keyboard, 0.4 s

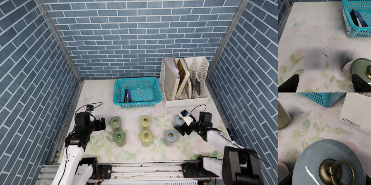R 263 826 399, -54 64 55, 72 1 69, 90. L -281 734 381, -1 66 75, 100 -1 2, 89. Camera 883, -1 78 63, 100 2 0

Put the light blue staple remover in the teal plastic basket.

R> d14 r46 s17
